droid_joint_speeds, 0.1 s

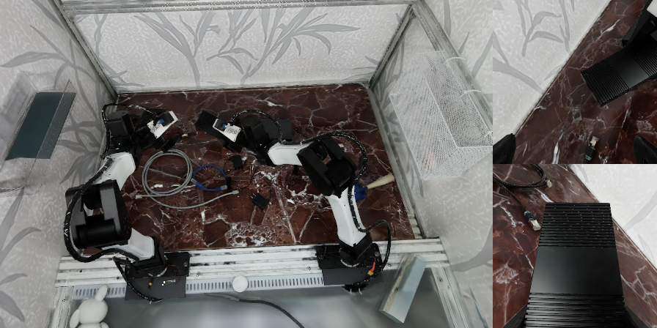R joints 38 126 75 27 -9 -29, 452 82 86, 62 67 -41, 78 -49 38, 67. L joints 9 89 51 7 44 54, 426 254 185, 72 -59 -37, -69 -53 -49, 91. Camera -144 20 939, 47 -1 -88, -4 -100 -1

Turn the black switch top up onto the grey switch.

[-0.04, -0.17, -0.29, 0.57, -0.05, -0.55, 0.72, -0.06, -0.07, 0.00, 0.13, -0.07, 0.43, 0.01]
